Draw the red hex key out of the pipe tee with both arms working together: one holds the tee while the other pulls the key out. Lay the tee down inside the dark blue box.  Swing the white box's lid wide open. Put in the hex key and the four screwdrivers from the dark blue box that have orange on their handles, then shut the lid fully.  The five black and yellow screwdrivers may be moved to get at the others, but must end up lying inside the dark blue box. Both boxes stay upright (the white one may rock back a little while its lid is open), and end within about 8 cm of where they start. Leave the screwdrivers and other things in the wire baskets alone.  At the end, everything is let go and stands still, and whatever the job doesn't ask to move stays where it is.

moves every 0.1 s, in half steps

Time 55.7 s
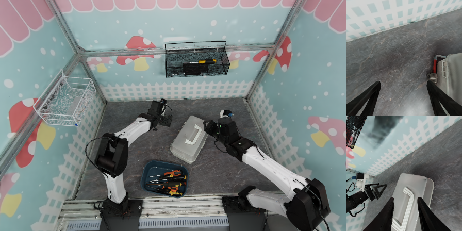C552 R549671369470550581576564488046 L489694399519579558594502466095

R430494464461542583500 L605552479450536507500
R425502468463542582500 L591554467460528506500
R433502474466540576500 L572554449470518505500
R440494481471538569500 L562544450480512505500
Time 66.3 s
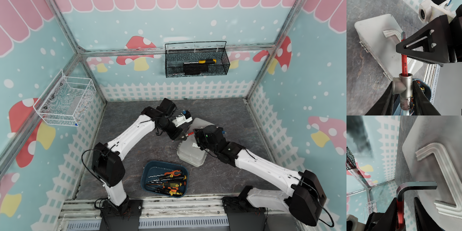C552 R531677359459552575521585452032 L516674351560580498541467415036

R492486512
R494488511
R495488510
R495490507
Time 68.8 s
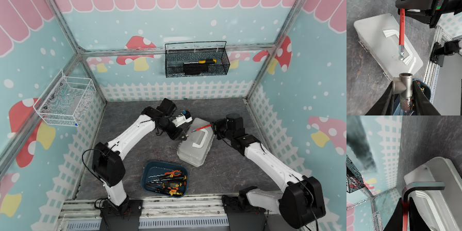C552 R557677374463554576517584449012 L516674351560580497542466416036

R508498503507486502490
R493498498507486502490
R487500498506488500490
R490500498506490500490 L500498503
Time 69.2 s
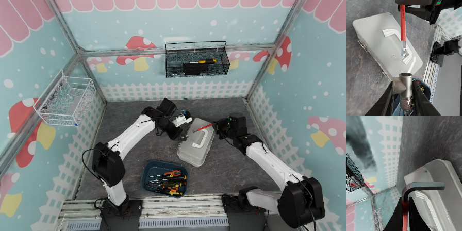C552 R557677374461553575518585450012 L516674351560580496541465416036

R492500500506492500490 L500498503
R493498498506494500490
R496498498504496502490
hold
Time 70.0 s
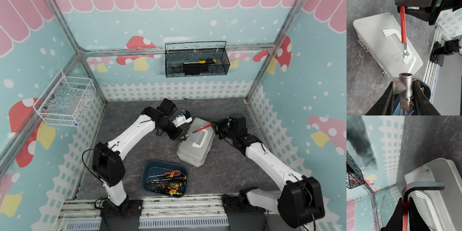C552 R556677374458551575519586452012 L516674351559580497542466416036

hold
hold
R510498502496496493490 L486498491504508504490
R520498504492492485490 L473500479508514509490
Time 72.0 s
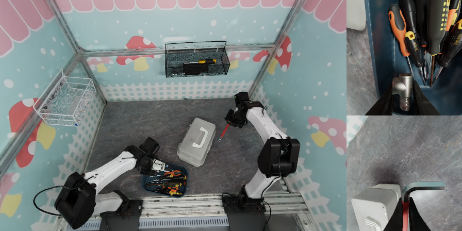C552 R586689381491594532582525449012 L477711322521597508483512402036

R508524482486502496490 L501530504
R507524481485502495490 L497520500
R507524481486502496490 L497512497497498503514
R504518480487500498490 L493512493494498503511
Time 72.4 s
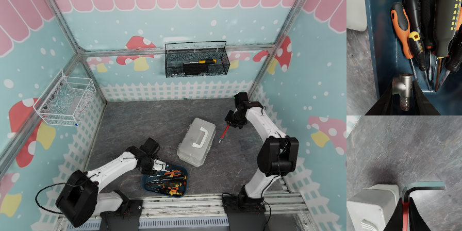C552 R587691381493595530582522448012 L478713323523597510483514403036

R501510486492500500490 L492512491493498504510
R500504492 L491512490493498504500
R499502496 L491512490493498504500
L491510490493498504500
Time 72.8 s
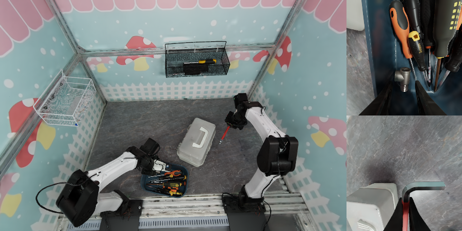C552 R587692379493596526582520447012 L478714323522597509482513402047

L495486491494500503500
L496462493
L500416492499498501500
L507372493
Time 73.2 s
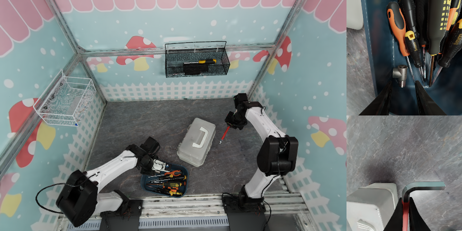C552 R587692379493596526582520447012 L478709322521598507482510402047

L526358466505486493534
L536368430500478492534
L546392405495466491519
L552402408493452490500
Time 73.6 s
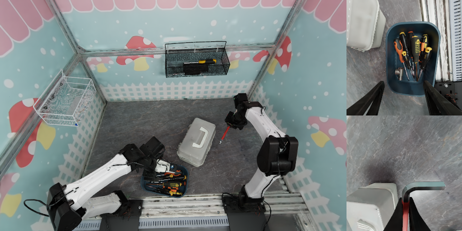C552 R587692379493596526582520447012 L487688312527596511486515402080

L572416449497434484500
L590426484500420479500
L608446537503408473500
L628460574506402468500
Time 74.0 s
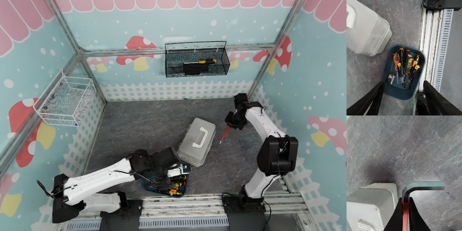C552 R587692379493596526582520447012 L499680305529595516510513401080

L639468601511402461500
L645466614517406456500
L643462627518412454500
L637462635518418454500
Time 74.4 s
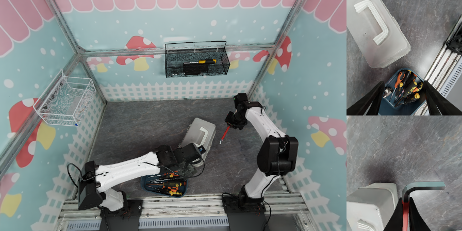C552 R587692379493596526582520447012 L522681320528590533555513418080

L621466650518426457500
L603470660518432460500
L580476673517442466500
L568478675516450470500
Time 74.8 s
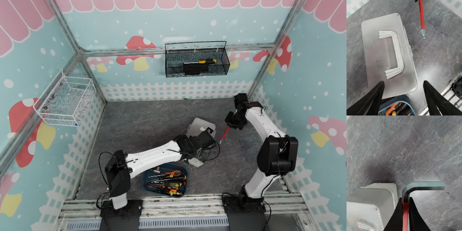C552 R587692379493596526582520447012 L538683343527585545579507439080

L556480662514460474500
L550480649513466478500
L537480610512474484500
L527480581512480486500
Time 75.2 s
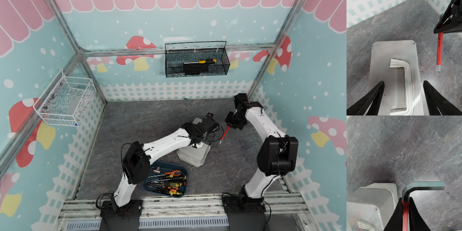C552 R587692379493596526582520447012 L545684363527582551587502451080

L512480546510488491500
L507478529509490492500
L504476526507492493500
L504476526509492495500
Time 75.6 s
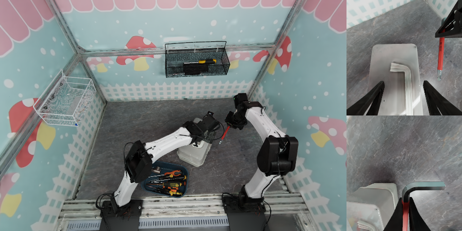C552 R587692379493596526582520447012 L546684365527581552588501453080

L503478524509492495500
L499484523507492496500
L498490518506494497500
L501490516506496497500
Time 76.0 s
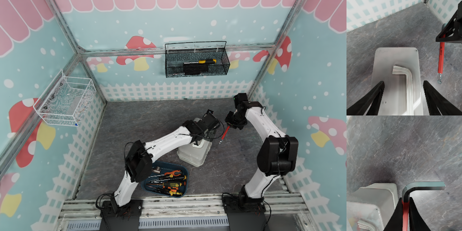C552 R587692379493596526582520447012 L546683367526580554589502455080

L504492510
L504494504
L504496502
hold
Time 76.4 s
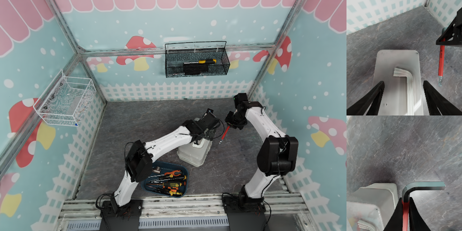C552 R587692379493596526582520447012 L546682368526578556590502456080

hold
hold
hold
L501516501500500500493
L503532503497502500493
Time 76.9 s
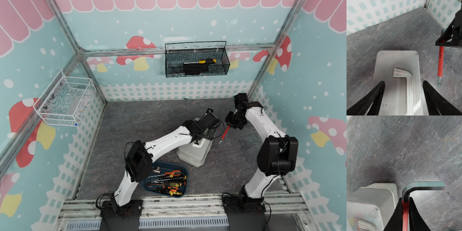C552 R587692379493596526582520447012 L547681368527578557590501456076

L504550504497502500495
L501566504
L500564503
L500554500
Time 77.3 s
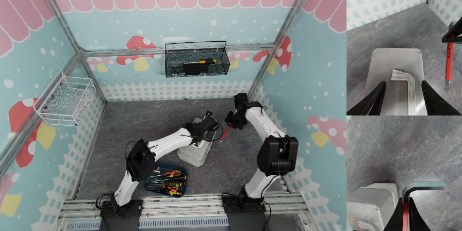C552 R587692379493596526582520447012 L547689369526578556590501456073

L501532499
L503518497
L502512496
L499516496
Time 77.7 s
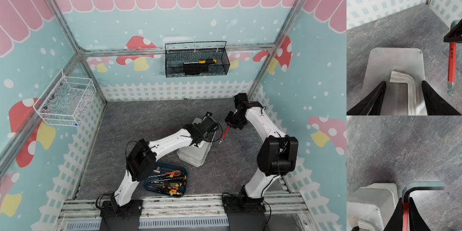C552 R587692379493596526582520447012 L547690370527577557590501456073

L497516494
L497516494497504503500
L497516494496504504500
L497510494
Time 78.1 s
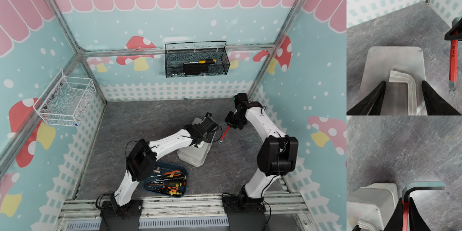C552 R587692379493596526582520447012 L547691369527578556590501455073

L497506497
L497506497
L497506497
L497506497
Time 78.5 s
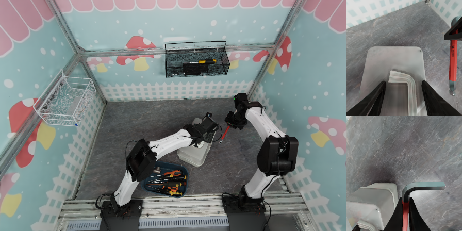C552 R587692379493596526582520447012 L547691369528578556589501455073

L497506497
L497506497
L497506497
L497506497
L497504497
L496506498
L496504498
L497504497
L497504497
L496504498
L497504497
L497504497
L496504498
L497504500499500501460
L499504499499500501460
L499504499499500501475
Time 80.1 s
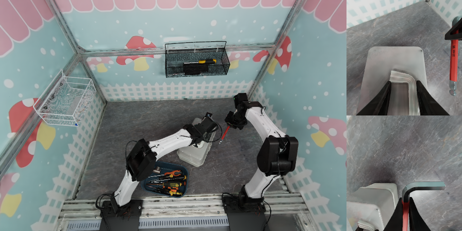C552 R587692379493596526582520447012 L547691370527578556589501455051

L500504497500500500480
L499504499500500500480
L499504499500500500480
L499496496491502490490
L500488492481504476490
L490470495471506459490
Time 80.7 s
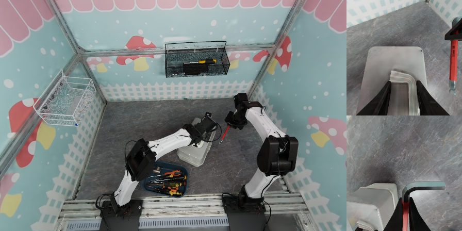C552 R587692379493596526582520447012 L546691370529578555589498455051

L482454498462506443490
L477444499458504433490
L480438496459504430490
L483438493459506430490
